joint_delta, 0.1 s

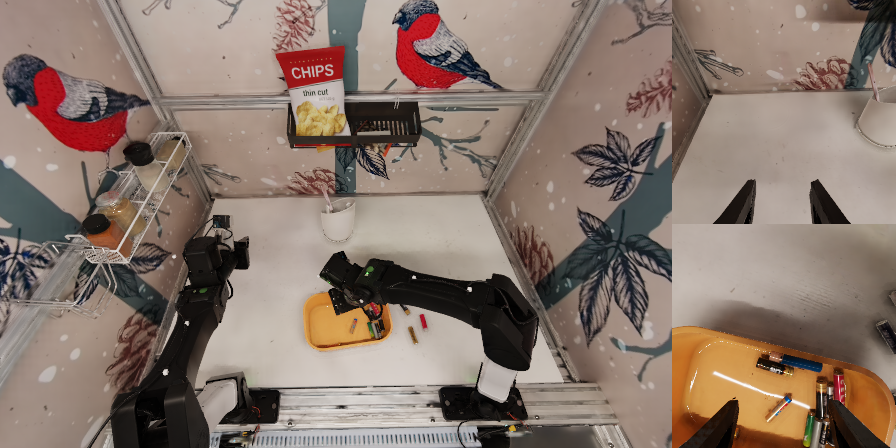R joints 59 105 80 -48 14 34, 247 20 102, 35 11 -93, 36 -93 2, 63. L joints 9 63 37 3 12 4, 366 323 213, 92 -6 -39, -6 -100 1, 37. Camera -109 55 858, 63 0 -77, -1 -100 -1

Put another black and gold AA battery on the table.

R565541466545591737501 L500500500500500500501
